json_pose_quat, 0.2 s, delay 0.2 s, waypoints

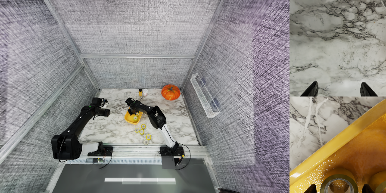R 369 55 30, 28 17 -95, 53 -85 0, 55. L 296 294 138, 40 -6 -91, -14 -99 0, 56. Camera -123 -70 878, 65 0 -76, 0 -100 0
{"right": {"position": [0.369, 0.055, 0.030], "rotation": [0.045, -0.948, -0.272, -0.159], "gripper": 0.055}, "left": {"position": [0.296, 0.294, 0.138], "rotation": [0.016, 0.976, -0.069, 0.207], "gripper": 0.056}}

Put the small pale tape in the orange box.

{"right": {"position": [0.368, 0.055, 0.034], "rotation": [0.044, -0.949, -0.268, -0.157], "gripper": 0.052}, "left": {"position": [0.296, 0.294, 0.137], "rotation": [0.014, 0.976, -0.071, 0.207]}}
